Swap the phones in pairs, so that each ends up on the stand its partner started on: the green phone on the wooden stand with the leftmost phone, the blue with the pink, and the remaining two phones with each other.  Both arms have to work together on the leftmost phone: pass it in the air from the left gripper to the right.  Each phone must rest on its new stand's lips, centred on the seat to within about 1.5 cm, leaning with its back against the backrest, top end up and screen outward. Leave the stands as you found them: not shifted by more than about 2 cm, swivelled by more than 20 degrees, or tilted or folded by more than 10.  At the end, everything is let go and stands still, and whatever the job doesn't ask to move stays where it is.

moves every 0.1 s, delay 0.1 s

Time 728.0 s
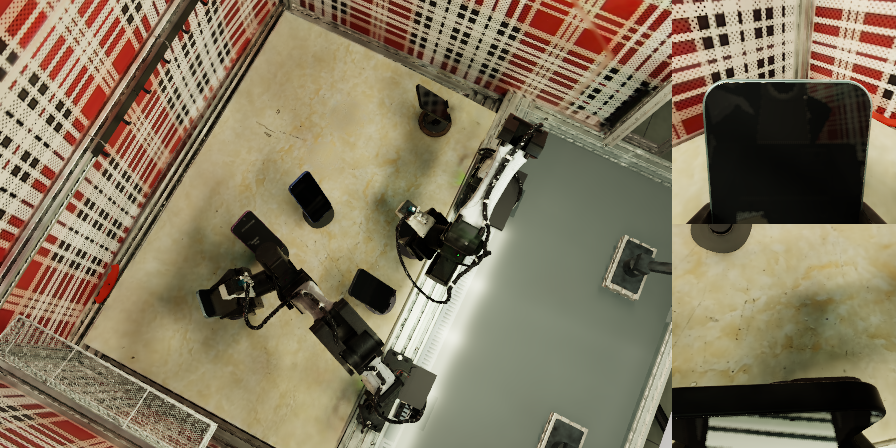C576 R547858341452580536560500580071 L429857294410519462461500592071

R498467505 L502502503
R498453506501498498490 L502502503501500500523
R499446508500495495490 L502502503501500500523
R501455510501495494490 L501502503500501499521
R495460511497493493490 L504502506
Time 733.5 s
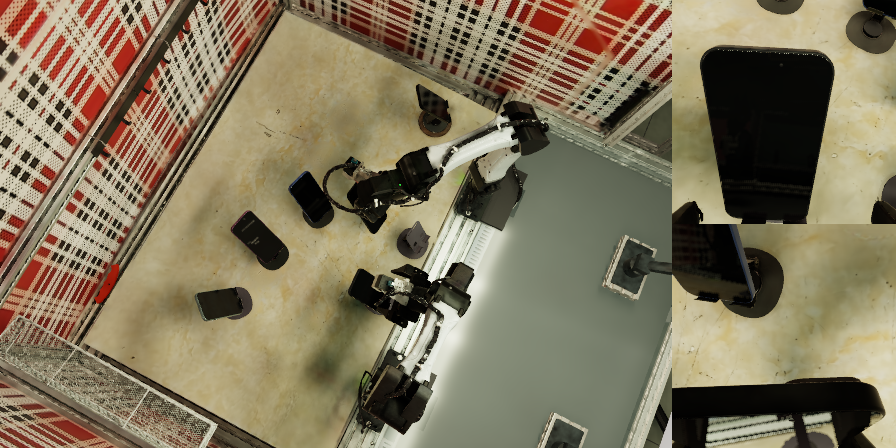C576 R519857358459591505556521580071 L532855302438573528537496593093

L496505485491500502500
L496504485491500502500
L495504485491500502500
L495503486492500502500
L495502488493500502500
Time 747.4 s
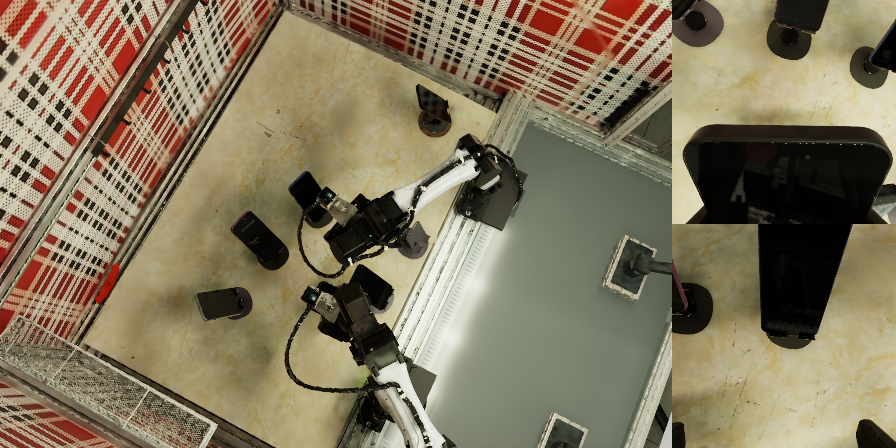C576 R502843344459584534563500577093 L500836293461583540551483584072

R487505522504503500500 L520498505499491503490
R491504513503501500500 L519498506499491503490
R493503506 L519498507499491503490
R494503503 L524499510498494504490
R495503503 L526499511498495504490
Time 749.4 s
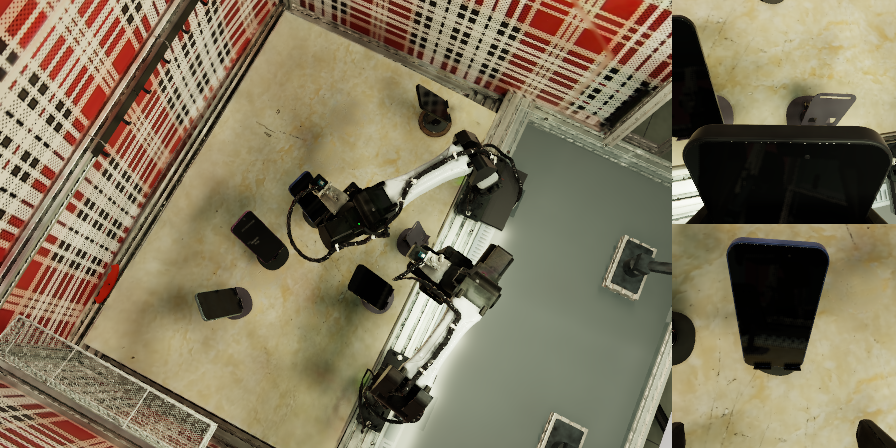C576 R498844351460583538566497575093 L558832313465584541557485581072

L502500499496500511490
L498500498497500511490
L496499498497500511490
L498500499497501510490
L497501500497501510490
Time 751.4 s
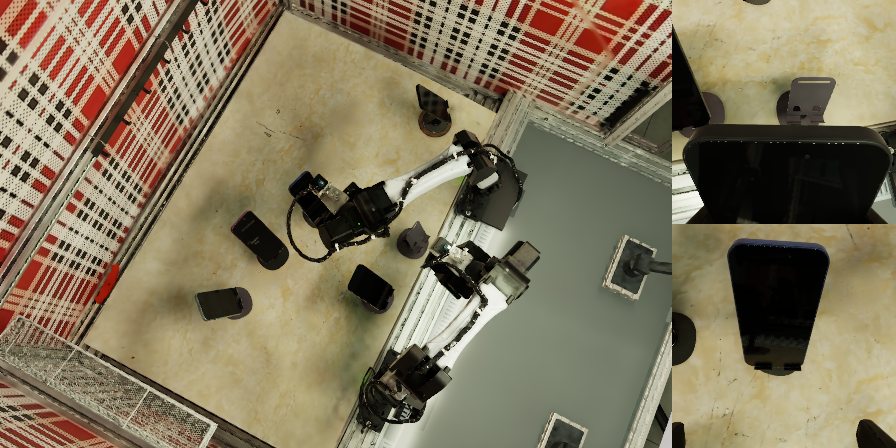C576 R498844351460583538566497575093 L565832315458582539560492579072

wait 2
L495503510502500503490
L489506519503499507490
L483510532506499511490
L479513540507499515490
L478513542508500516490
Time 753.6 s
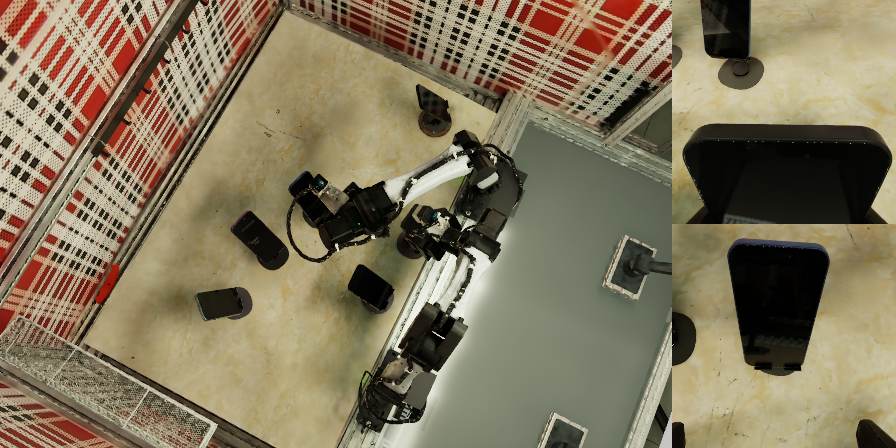C576 R498844351460583538566497575093 L550851342432556547558501582072

L497508500
L499513500
L502515499
L504514499
L504508499
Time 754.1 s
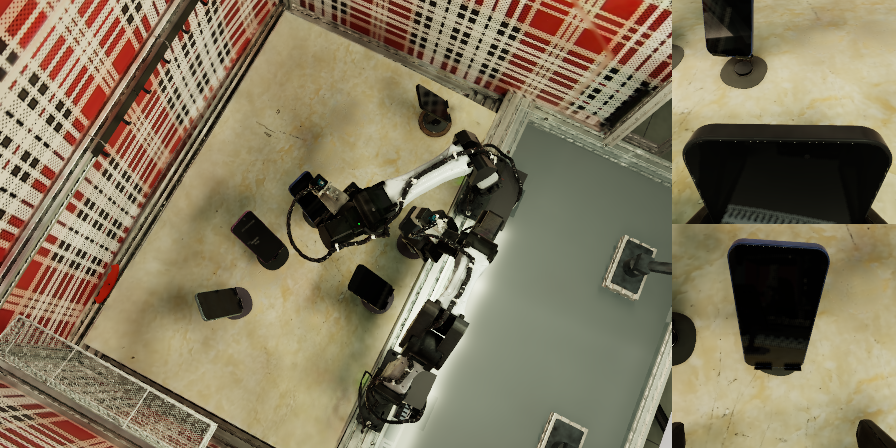C576 R498844351460583538566497575093 L549855341431555546558503582072

L504503500
L503501500
L502500500
L502501500501500499523
L502501500501500499523
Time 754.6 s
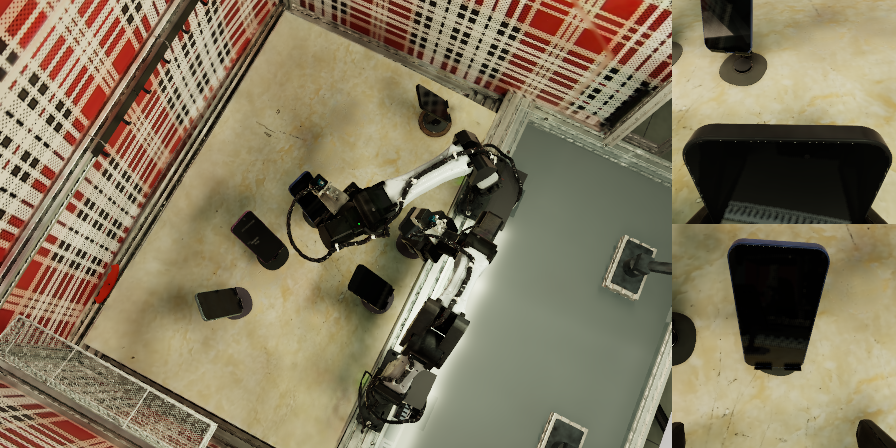C576 R498844351460583538566497575093 L549856342431555547557503582072

L502501499501500499520
L502502498
L502503498
L502502498
L506499496
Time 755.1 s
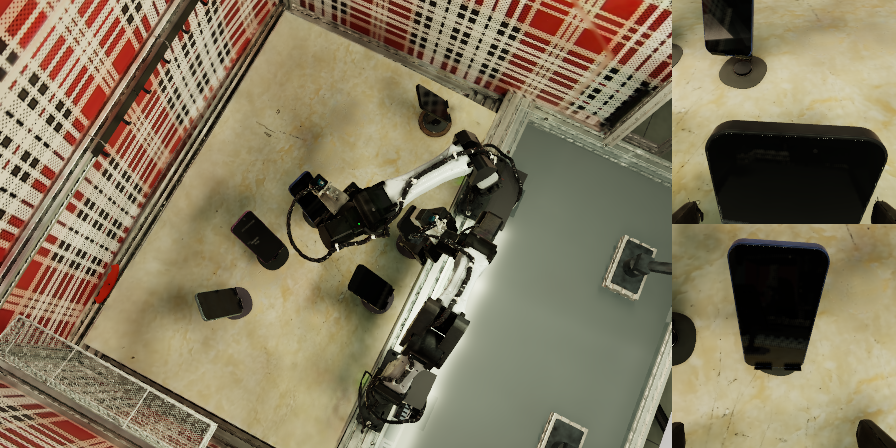C576 R498844351460583538566497575093 L548856342430554547557501582092

L510496493
L518490487
L522484482498499499500
L512476475497501497500
L499474468495503496500
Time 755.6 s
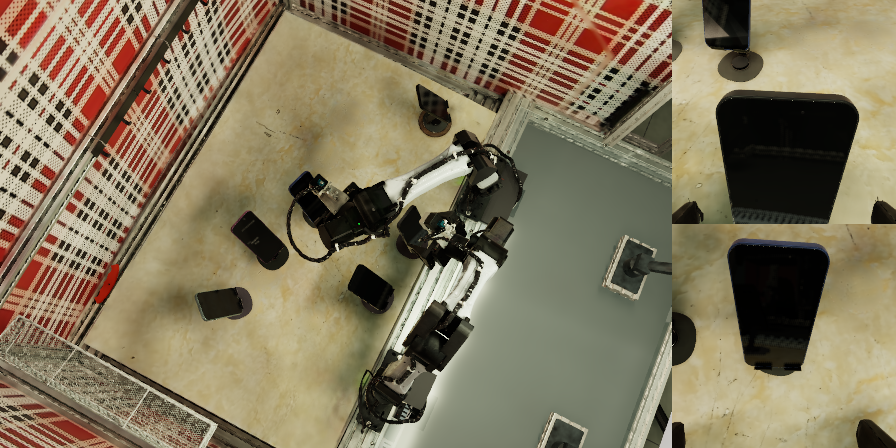C576 R498844351460583538566497575093 L555852339432554549558500581092

L490481471494503497500
L480480472495504494500
L474484474495506494500
L470489472493508494500
L469487474494508492500
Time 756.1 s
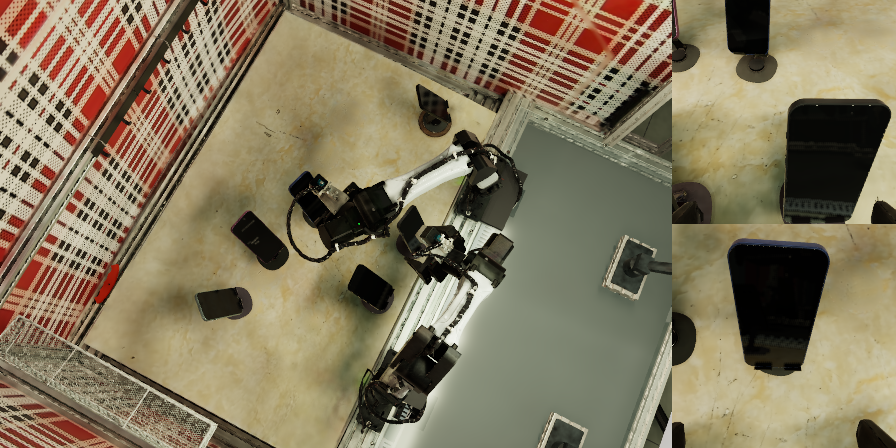C576 R498844351460583538566497575093 L549845327436557551562500578092

L472487476493508492500
L473489475493509492500
L481494481493508494500
L482493481493508493500
L481491480492508493500
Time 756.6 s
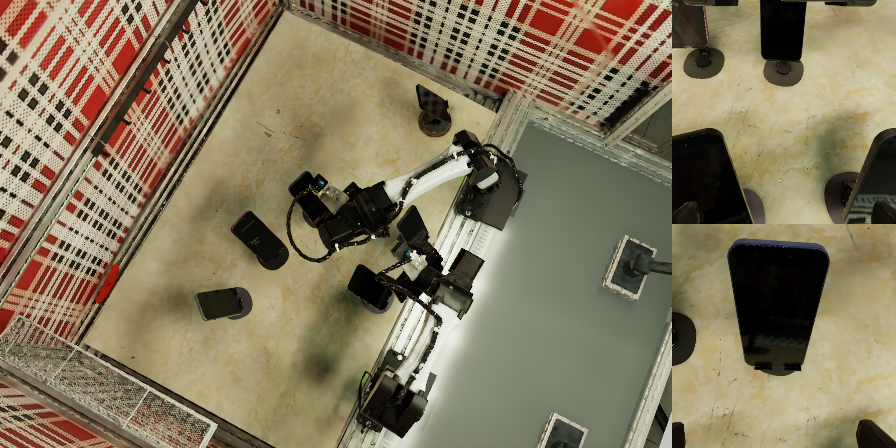C576 R498844351460583538566497575093 L535838317443564552567499574092

L476489476492508491500
L485492481493507493500
L484494482494508493500
L481497483494509492500
L475495481495508491500
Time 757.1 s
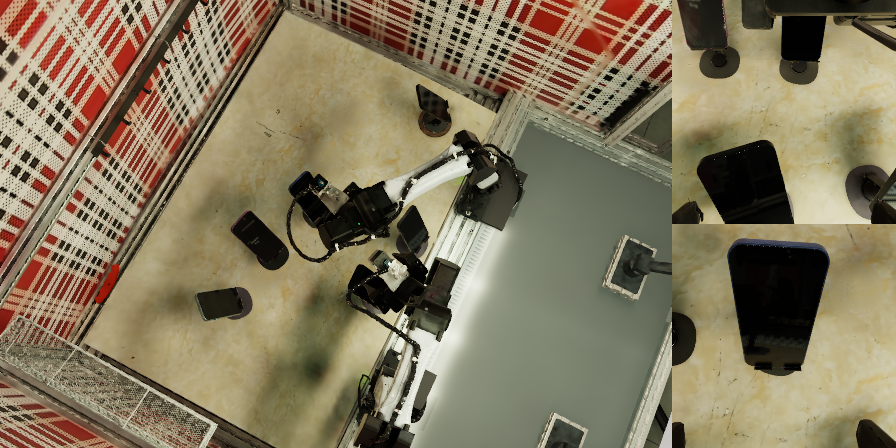C576 R498844351460583538566497575093 L524834309449570550569498573092

L472493486499508491500
L473496493501510491500
L480501501501511493500
L481502511503511494500
L479502519506511496500
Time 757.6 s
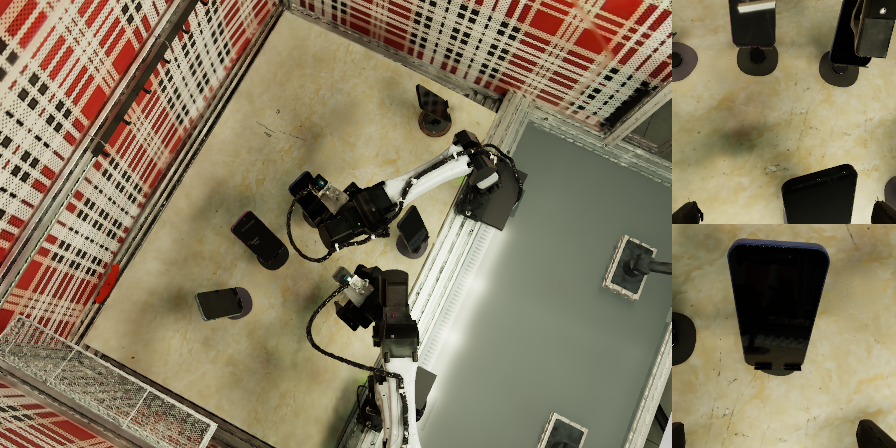C576 R498844351460583538566497575093 L509833301453575546566495575092

L472502523508508496500
L469502527508508497500
L469501533508509498500
L468502535508510499500
L476499532509510500500
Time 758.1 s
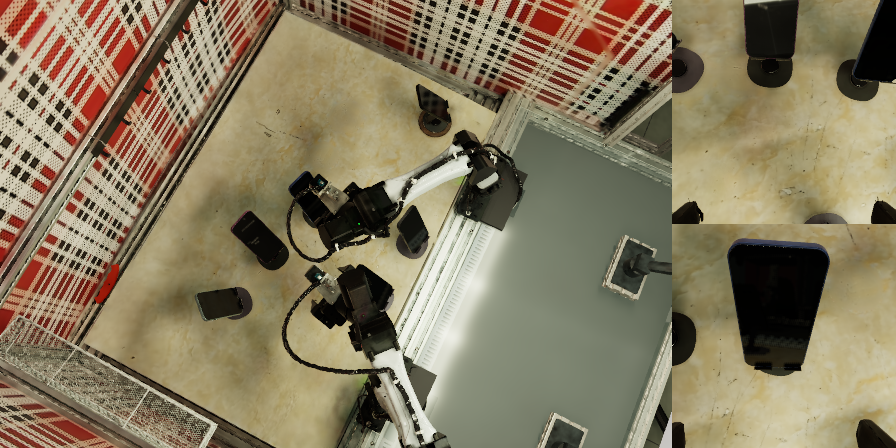C576 R498844351460583538566497575093 L495839303456578544564492576092

L475498532509508501500
L472495533510507502500
L465500535509505501500
L471495532509505502500
L471491535510505503500
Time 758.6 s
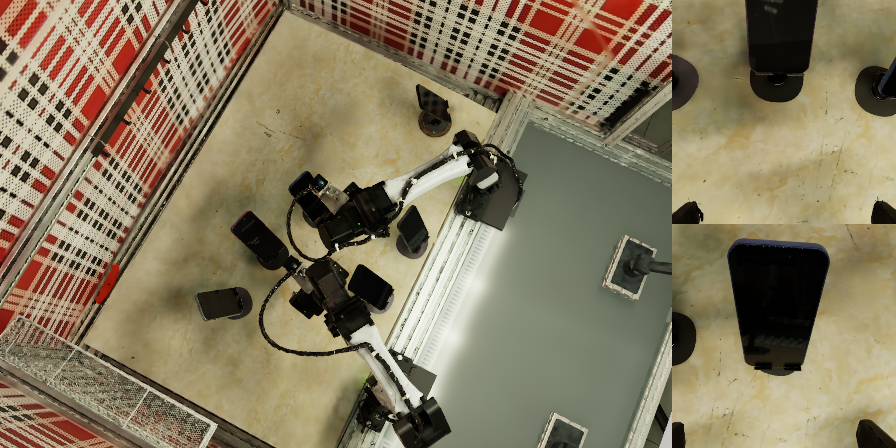C576 R498844351460583538566497575093 L484848308460582542564493576092

L468488538511505503500
L461491541510504503500
L469490535510504503500
L473489533510505503500
L475487532510505503500
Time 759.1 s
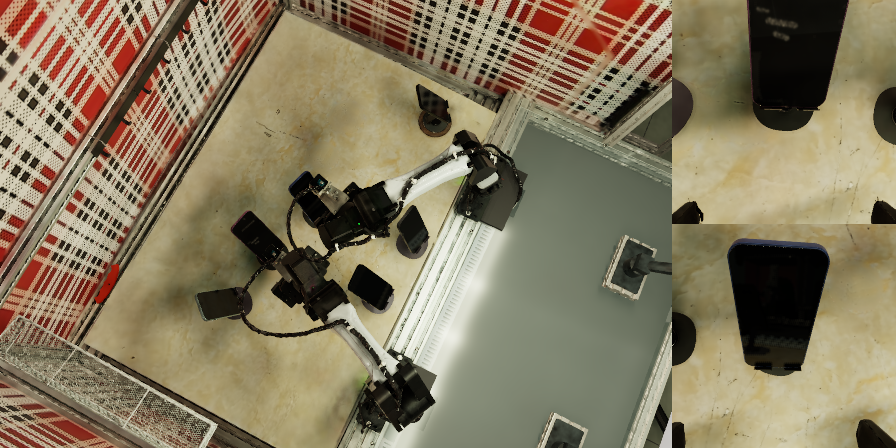C576 R498844351460583538566497575093 L473855316462584540564493577092

L473487533510504503500
L475489531509504503500
L480487527509504503500
L482485525509504503500
L484484523509504503500
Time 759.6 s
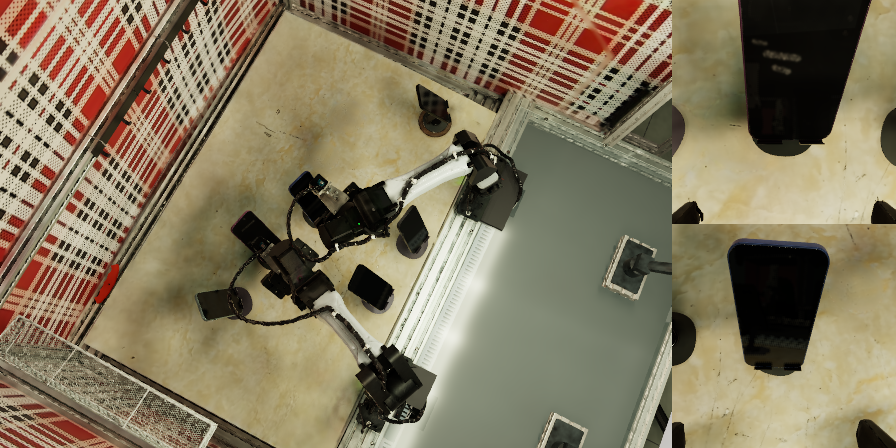C576 R498844351460583538566497575093 L467858321463584539564492577092

L484485522509504503500
L485486521508503503500
L485486521508503502500
L485486522508503502500
L486485520508503503500
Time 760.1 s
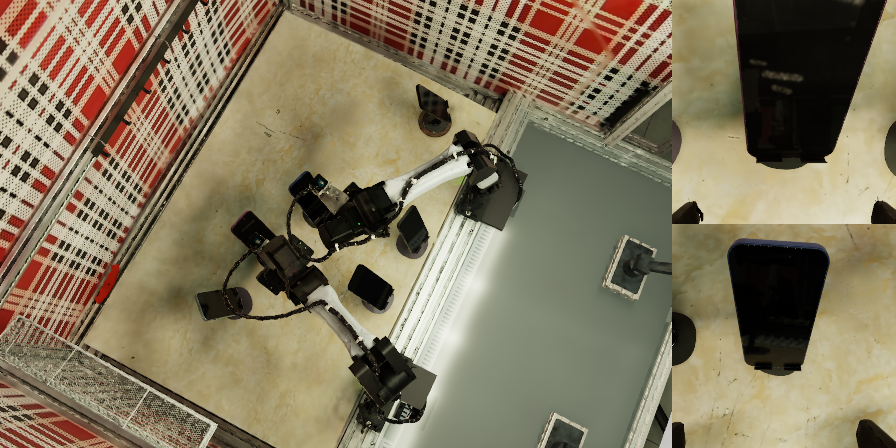C576 R498844351460583538566497575093 L464859323463585539564492577092

L489485517508503503500
L491484516509503503500
L491483516509503503500
L491483516509503503500
L492483515508503503500
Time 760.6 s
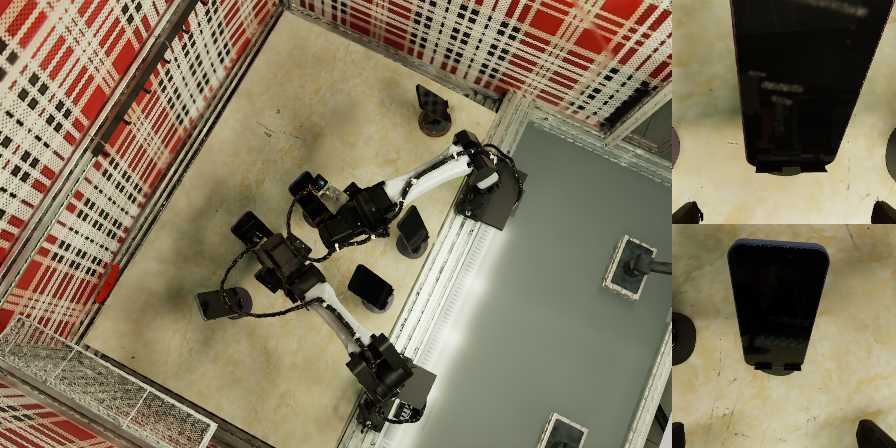C576 R498844351460583538566497575093 L463860324463584539564492577092

L493484514508503503500
L495489511505503502500
L498495506503502501500
L499498502
hold
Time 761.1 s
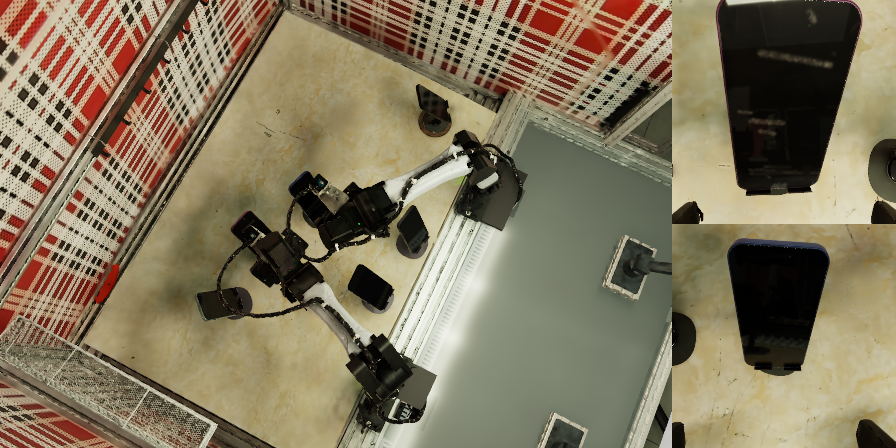C576 R498844351460583538566497575093 L461855328462580546566488574092

hold
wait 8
R492500507499502500500
R484499515499503499500
R473501523498504498500
R469504528497504497500
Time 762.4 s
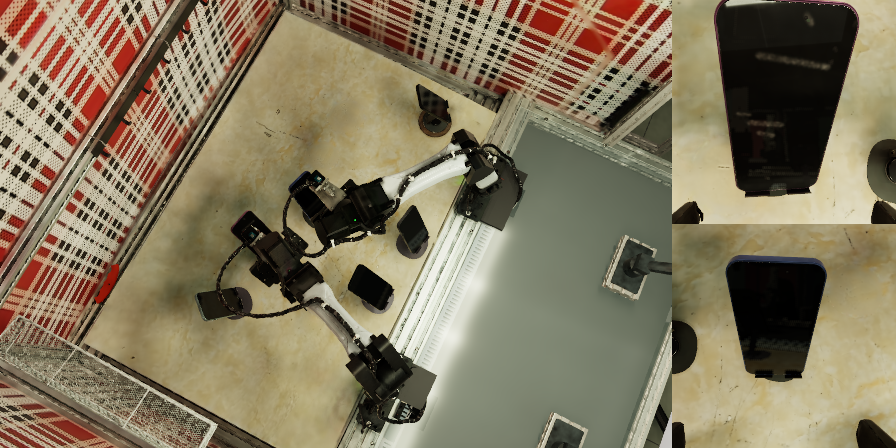C576 R493843355461583539569499572093 L461855328462580546566488574092

R479507519498502496500
R481509515498500497500
R479510514498499498500
R476513513
R475517514498499500500
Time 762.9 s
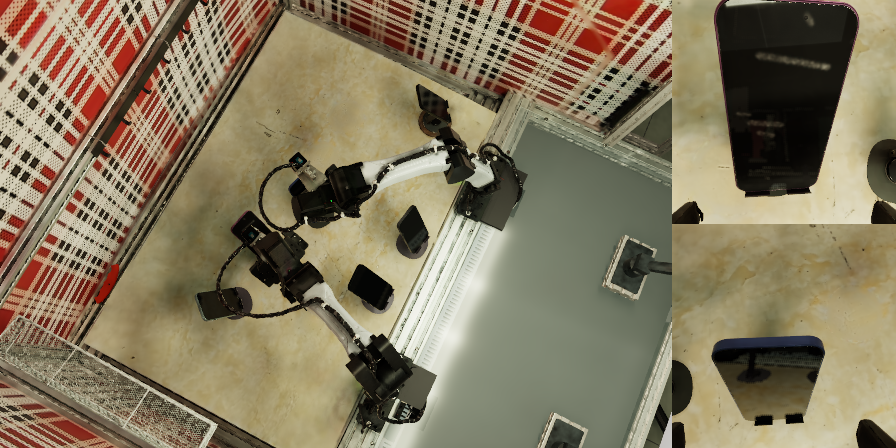C576 R484845364465585538572498569093 L461855328462580546566488574092

R480518512
R483516507
R487513504499499502500
R491514502
R494513500
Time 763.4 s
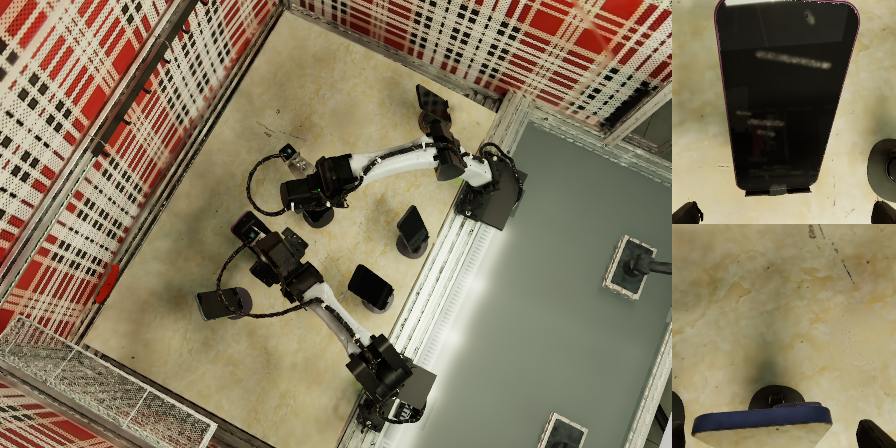C576 R480850369465586538573499568093 L461856328463580546566488574092

R496512499
R496509498
R496508498
R497507498
R497507498
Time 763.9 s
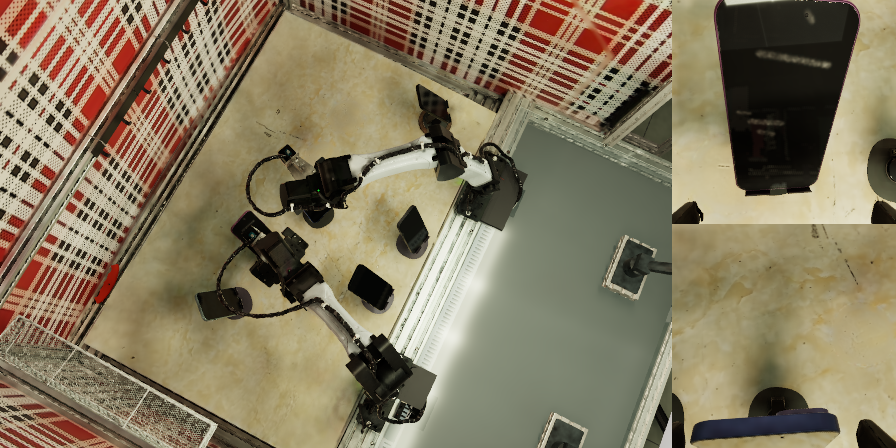C576 R479851369465586538572499569093 L461856328463580546566488574092

R498507498
R498506499
R499503499500500499460
R499501500500500499460
R500499500500500500460
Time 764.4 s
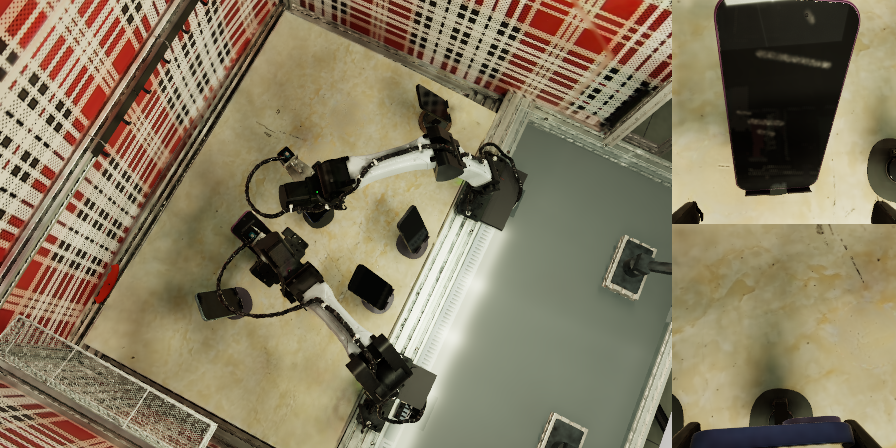C576 R479853369465586538572499569072 L461856328463580546566488574092

R500498500500500500460
R500499500500500500460
R500499500500500500460
R498494501500500501490
R497489502500500502490
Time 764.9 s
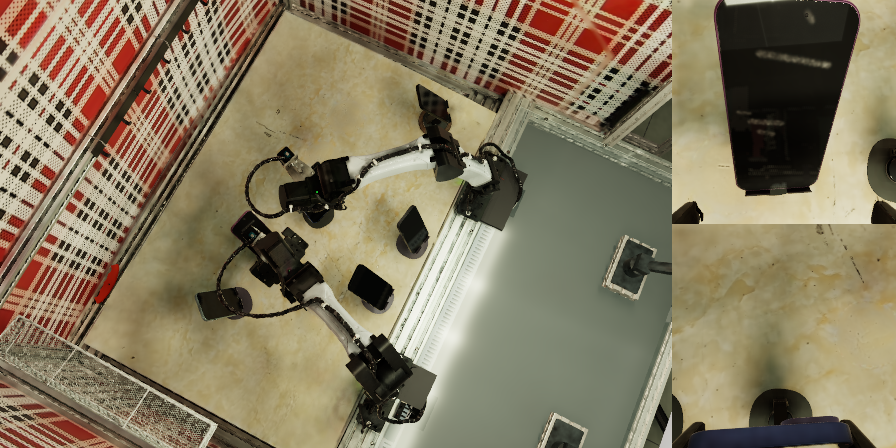C576 R479853369465586538572499569072 L461856328463580546566488574092

R497480503
R498472506
R500462505499499501490
R502457503497497500490
R508458512492496501490
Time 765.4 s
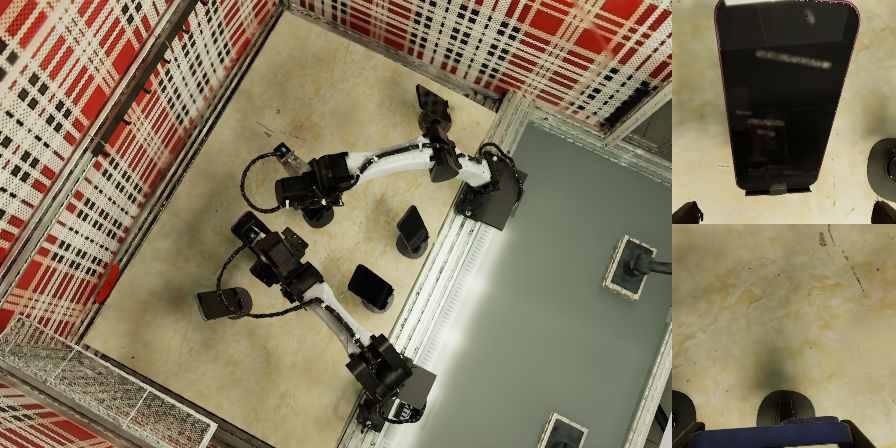C576 R476846369463586536572501570072 L461856328463580546566488574092

R515464523488495501490
R519471527488495500490
R519462531485495505490
R517452528483493511490
R515453522483493513490
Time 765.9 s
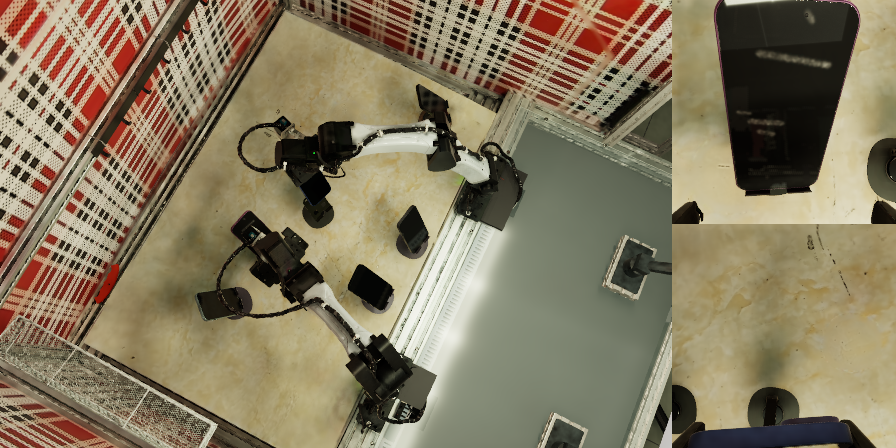C576 R480840382466592521571510570072 L461856328463580546566488574092

R510457522484493516490
R506462525485493516490
R506468527485494516490
R505468528487495516490
R505468523489495516490
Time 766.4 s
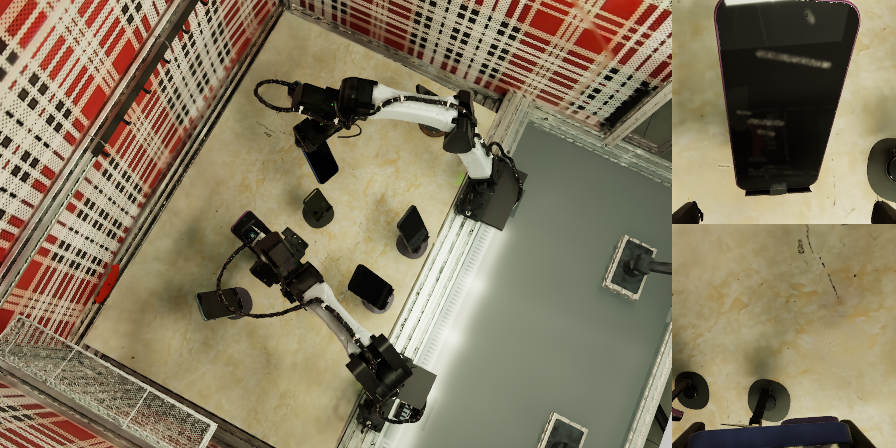C576 R485835397459591503570529565072 L461856328463580546566488574092

R504467516492495515490
R503468510493495515490
R503470506495496513490
R503471504497497512490
R502472502498497511490
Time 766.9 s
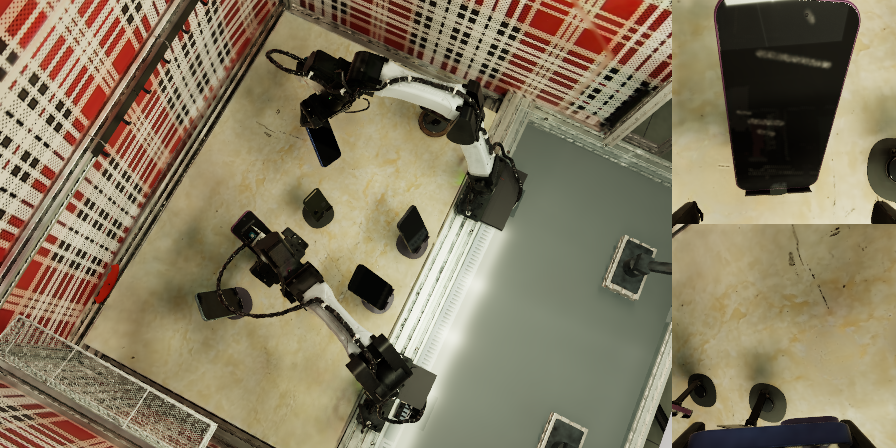C576 R487833405455589496569538562072 L461856328463580546566488574092

R502472502499498511490
R503473502500499511490
R503473503500499511490
R503472503500499511490
R501471502500499511490
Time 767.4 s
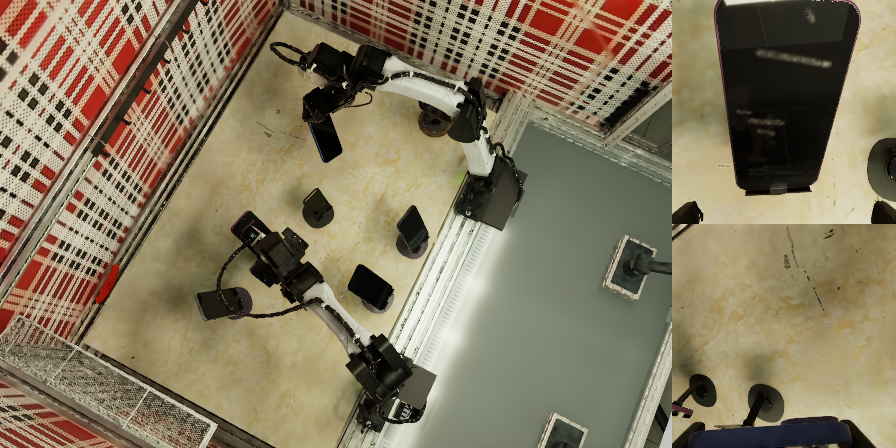C576 R488834409454589494569540560072 L461856328463581546566488574092

R500471499501498510490
R500472495501498510490
R499472494501498510490
R499472494501498510490
R499472494501498510490
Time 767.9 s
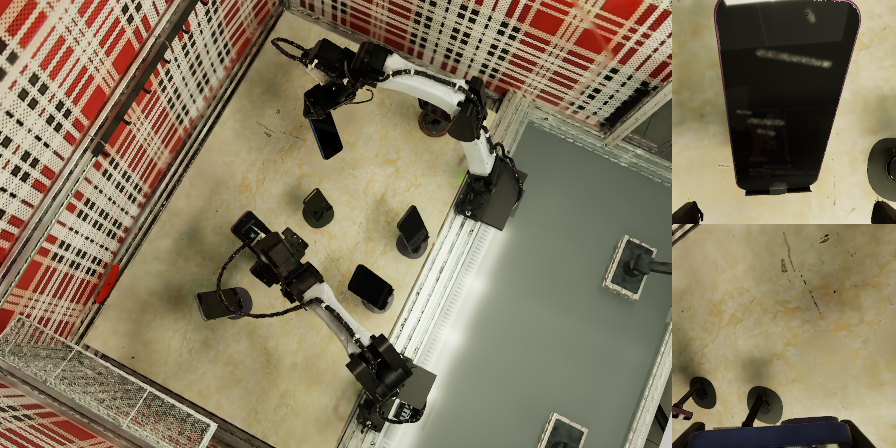C576 R489833410453588494569540560072 L461856328463581546566488574092

R500474495501498509490
R500481497500499507490
R499492499500499503490
R498502500
R498507501
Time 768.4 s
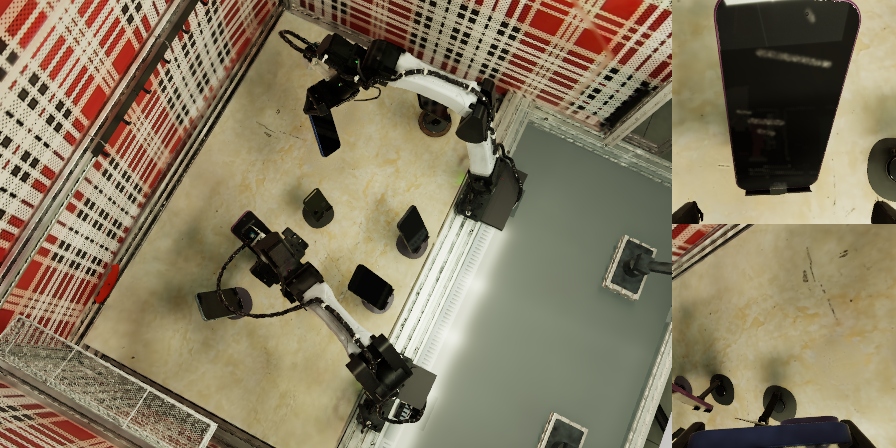C576 R489825409445583494564546561072 L461856328463581546566488574092

R498507501
R498506501
R498506501
R498506501
R498506501
R498505501
R499503501
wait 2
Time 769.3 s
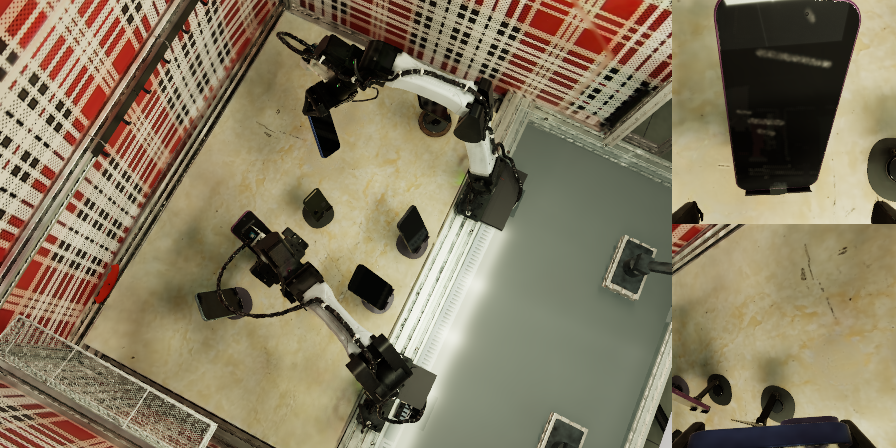C576 R488827409447584493564546561072 L461856328463581546566488574092

R501498500
hold
R501498501
R501498501
R500498500
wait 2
R501498501
L494495505498499502500
L489489511495498505500
L480488519493497507500
L472489524492496510500
L475501522494497508500
L479511518495498505500
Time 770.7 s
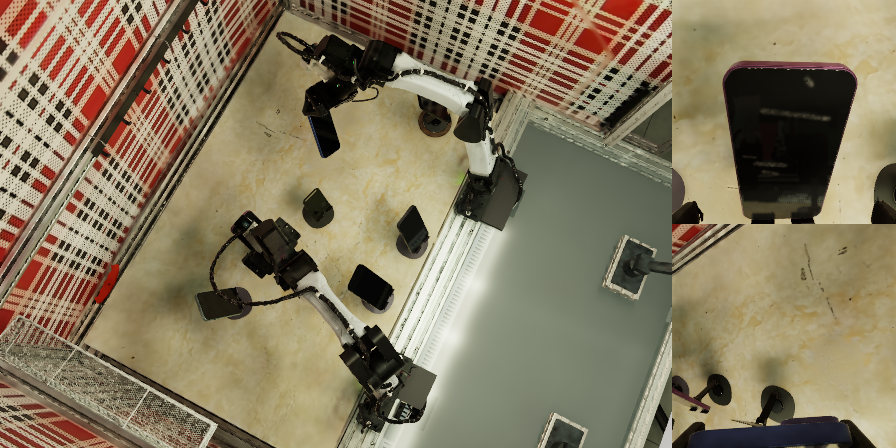C576 R488827409447584493564546561072 L455853333457580541564495577092

L484514513497499503500
L484510514499500503500
L486504513500500504500
L487500513501501504500
L490497511501501505500
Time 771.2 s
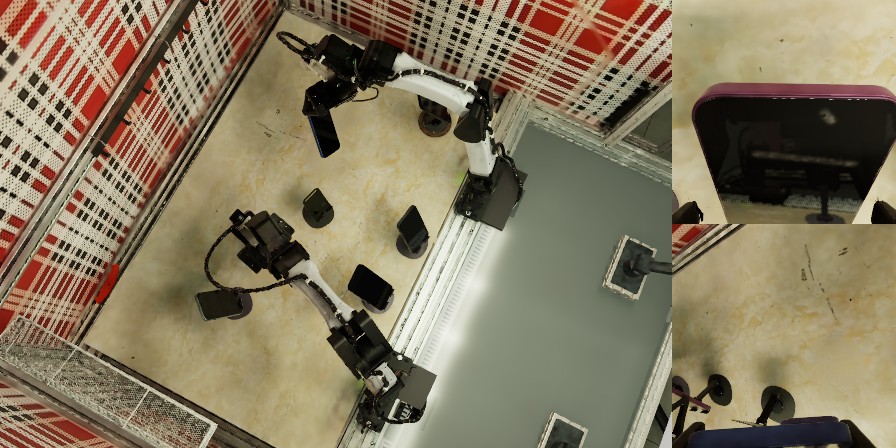C576 R488827409446584493564546561072 L451860336457582536563499578092

L492495509501501504500
L493494509501501504500
L494495508501501504500
L494495508501501504500
L494495508501501504500
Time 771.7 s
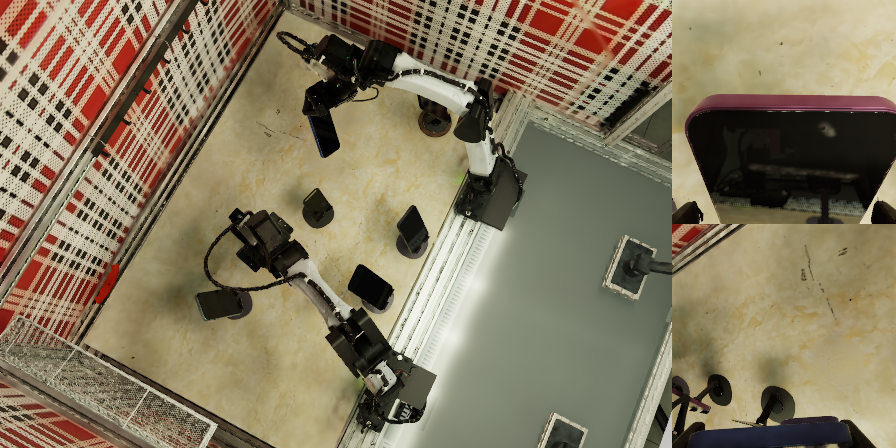C576 R488827409446584494564546561072 L451860337456582537563499577093

L494495507501500503500
L496496505
L498498502500500501460
L499500500500500500460
L500501500500500500460
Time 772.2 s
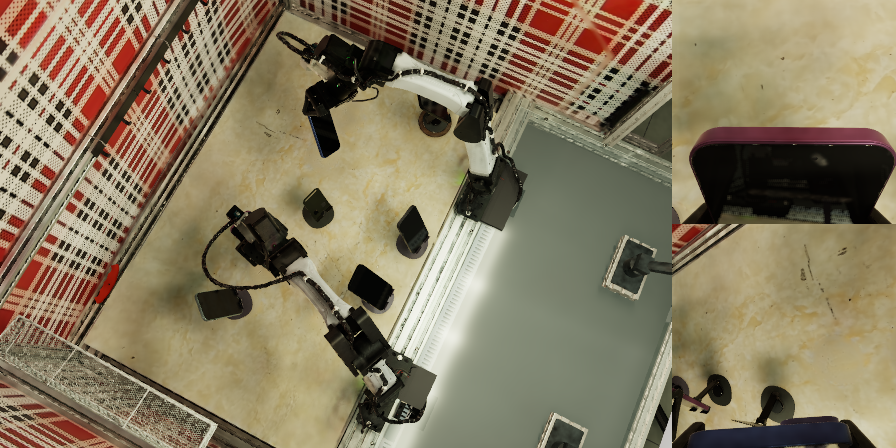C576 R488827409447584494565546561072 L449859338453580537563501577071

L501501500500500500460
L501501500500500500460
L501501500500500500460
L499496502501500501490
L496490504502500502490
L494481506
L491472507
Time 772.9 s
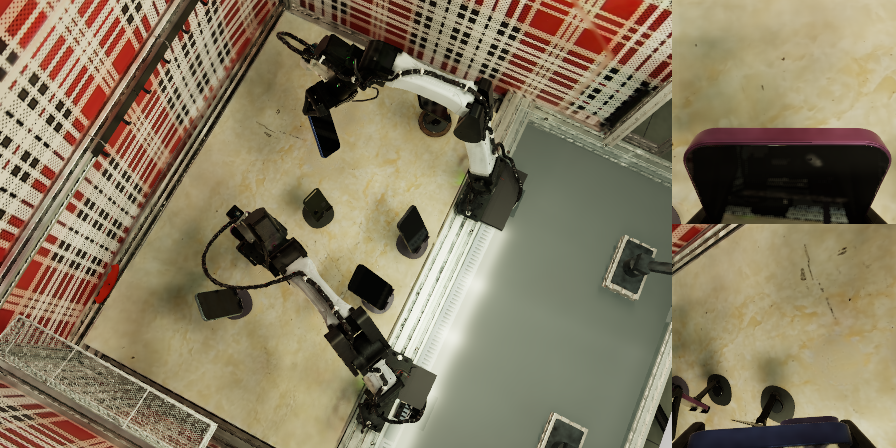C576 R488827409447584494565546561072 L448859338453580537563501577071

L496459505500500500490
L504454500498500499490
L522461495496501497490
L537473491494501496490
L547481489493501495490
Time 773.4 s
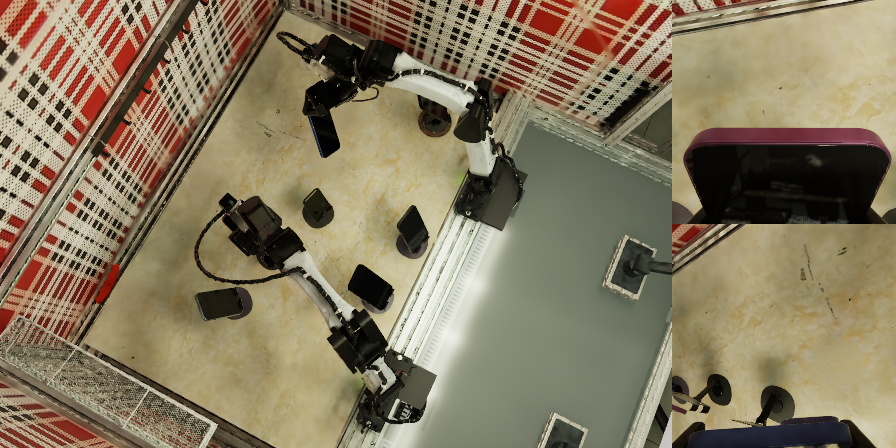C576 R488827409447584494565546561072 L449846342453581537564502577071

L550474488495501497490
L547465486498501499490
L544463485500500500490
L545467484499500499490
L546474484498500499490
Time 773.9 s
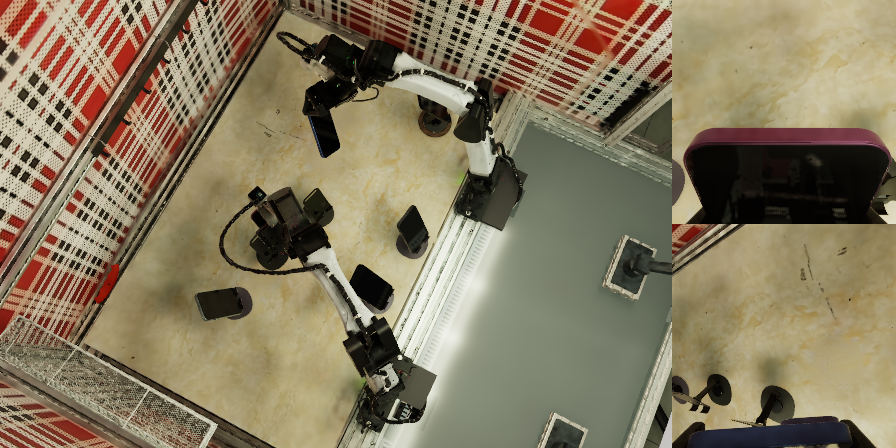C576 R488827409447584494565546561072 L467840341458584535569504572071

L546480483497500498490
L542481484497500498490
L536482483
L529484483498499499490
L523483485
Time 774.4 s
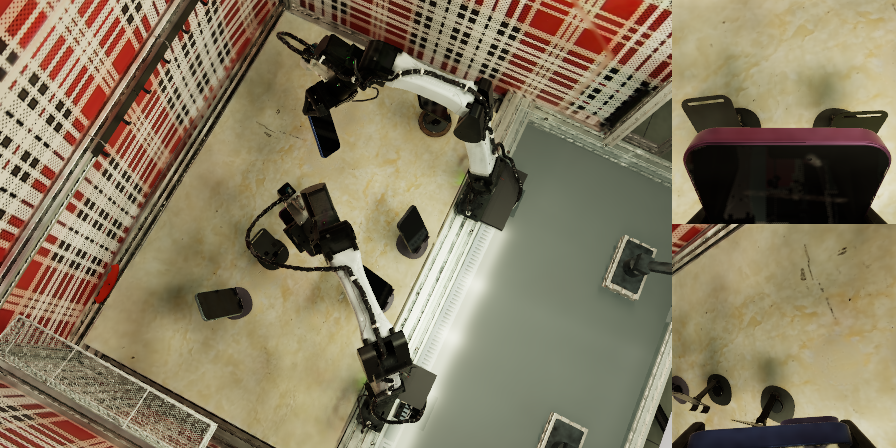C576 R488827409447584494565546561072 L482836340462587533572505569071

L516483486
L513483488501498501490
L511482489
L511481491502499501490
L511480492503500501490
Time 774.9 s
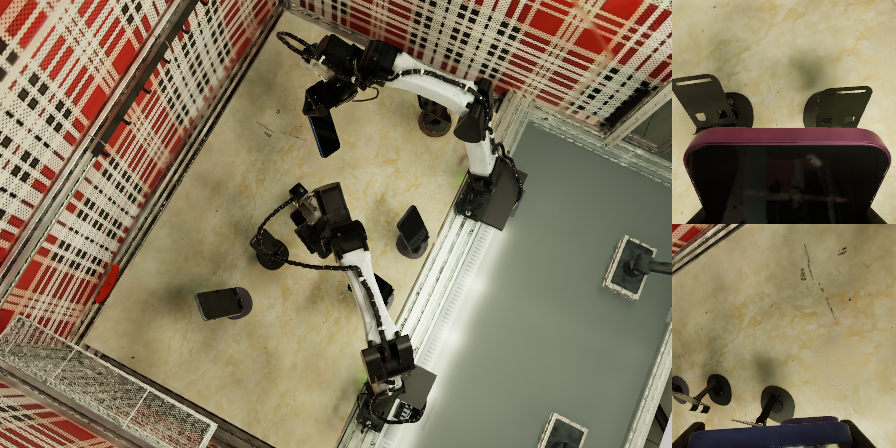C576 R488827409447584494565546561072 L488836339463588531573506568071

L510479492504500502490
L510479492504500502490
L508480492504499502490
L505483491503499501490
L502486491
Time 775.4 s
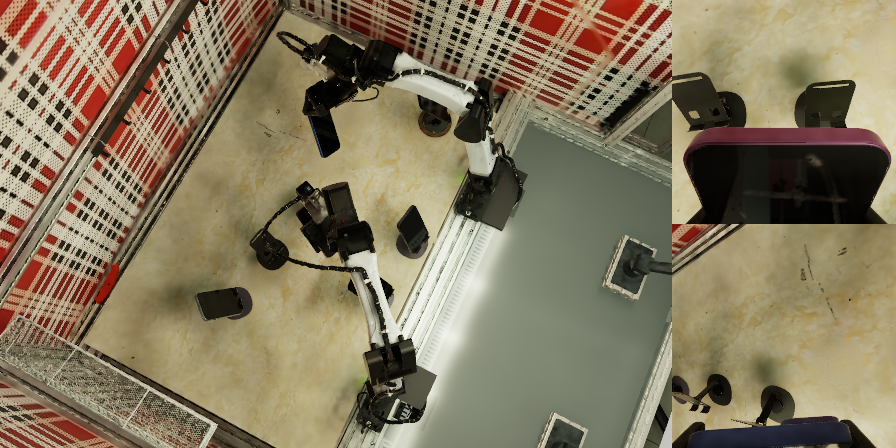C576 R488826409446584494564546561072 L491834340464587533575506566071

L501486491
L501486491
L501486491
L501487492
L500490495
L500496498
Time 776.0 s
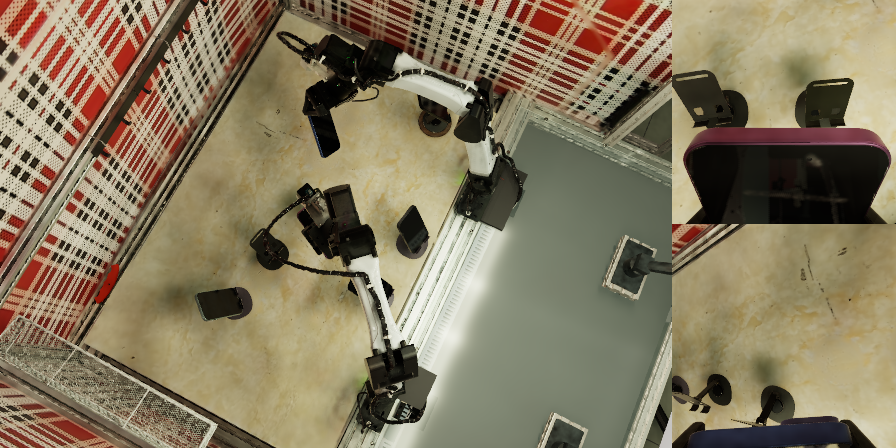C576 R488826409446584494564546561072 L492830337463586535574505567071

hold
L500502501
L500502501
L500502501
L500502501
L500502501
L500502501
L500502501
L500502501
L500502501
L496506512502499503490
L493510523505499505490
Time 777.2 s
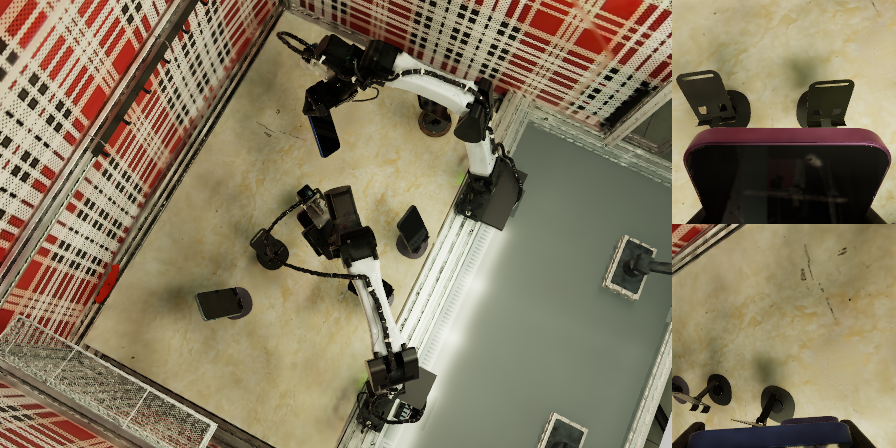C576 R488826409446584494564546561072 L492830337462586535573505568071

L488514537510498508490
L485518545512497509490
L482518549514497510490
L486511538512497508490
L485506539515497509490
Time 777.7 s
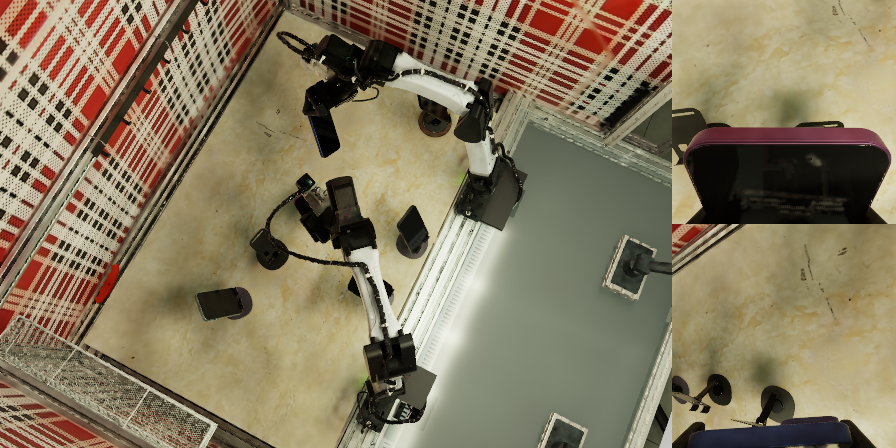C576 R488826409446584494564546561072 L488836350454578542572505569071

L484504542517496510490
L483506545518496511490
L486516543515497510490
L488522539514498509490
L492527528510498506490
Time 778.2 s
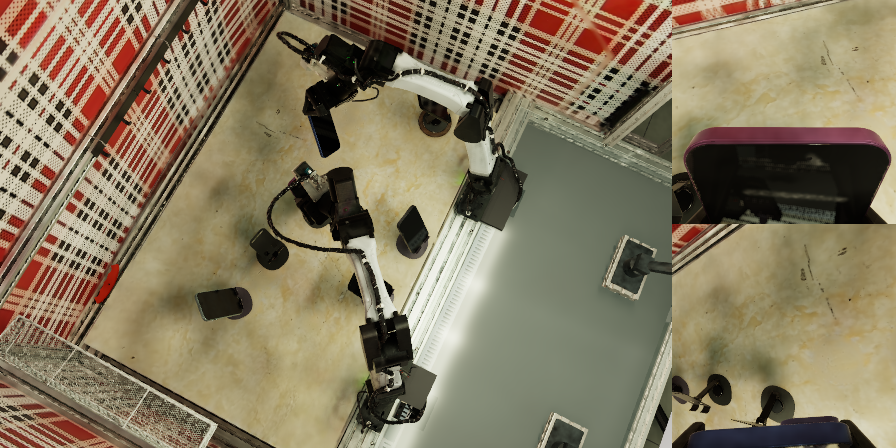C576 R488826409446584494564546561072 L484841363445566551569501572071

L495529518506499504490
L497525509503500502490
L499521505502500502490
L499513504
L498508504
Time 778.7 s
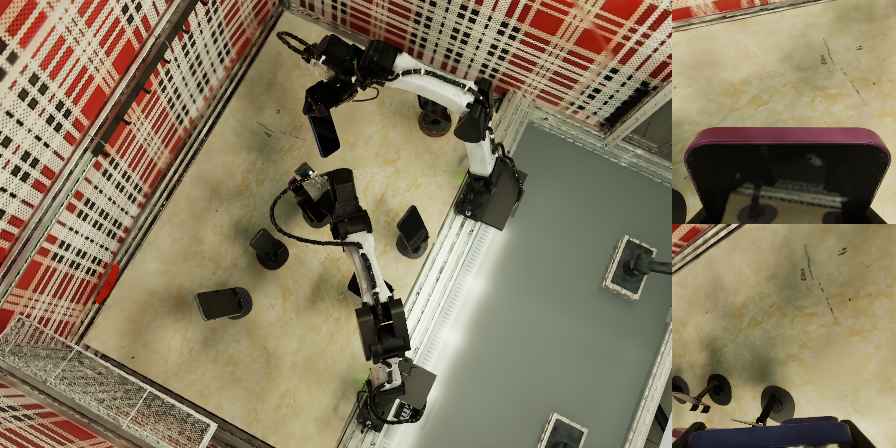C576 R488826409446584494564546561072 L483851365444565552569501573071

L499504504
L499504504
L499505503
L499505503
L501512501
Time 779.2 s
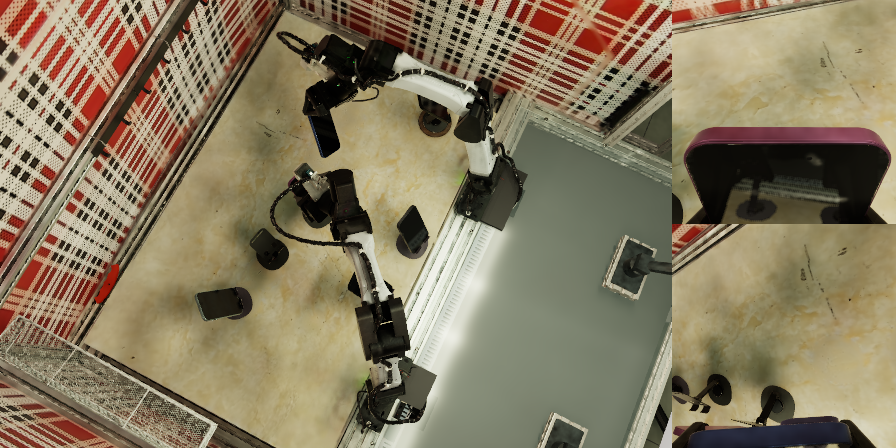C576 R488826409446584494564546561072 L483851366443563553568501573071

L503517499
L504517497
L504514497
L502505500
hold
